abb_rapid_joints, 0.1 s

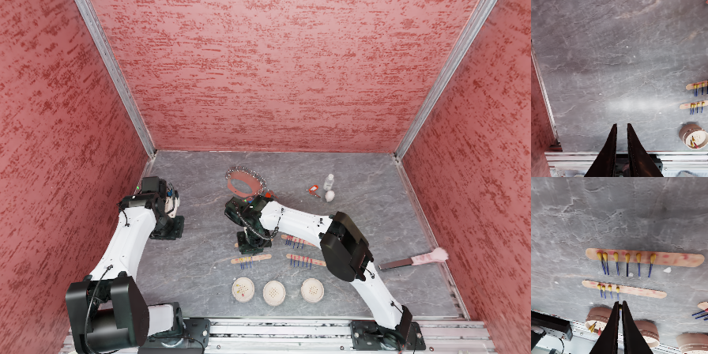R joints 56 133 111 -65 -9 44, 234 93 45, -9 12 -99, 22 -97 -13, 4. L joints 9 75 58 -61 2 9, 253 336 134, 21 0 -98, -1 -100 0, 13. Camera -124 56 882, 63 -1 -77, 1 -100 1
T_ROB_R: MoveAbsJ [56.4,132.8,110.8,-64.6,-8.7,43.8], vmax, fine, tool0;
T_ROB_R: g_MoveTo 4.3;
T_ROB_L: MoveAbsJ [8.5,75.1,58.1,-60.8,2.0,8.5], vmax, fine, tool0;
T_ROB_L: g_MoveTo 12.7;

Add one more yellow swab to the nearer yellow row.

T_ROB_R: MoveAbsJ [56.1,134.8,110.8,-65.5,-9.1,43.4], vmax, fine, tool0;
T_ROB_R: g_MoveTo 0.0;
T_ROB_L: g_MoveTo 13.5;
